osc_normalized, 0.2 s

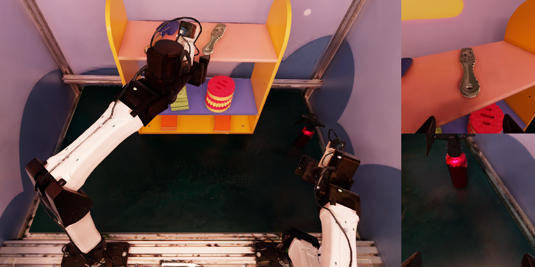R 242 -415 166, 68 -30 -67, -41 -91 -1, 97. L 440 -6 448, 91 -39 -17, -40 -92 -2, 64. Camera -104 -4 857, 57 -2 -82, 0 -100 3

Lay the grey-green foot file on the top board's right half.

[0.000, 0.000, 0.000, 0.000, 0.000, 0.000, -0.99, -0.066, 0.028, -0.009, 0.001, 0.000, -0.008, -0.30]
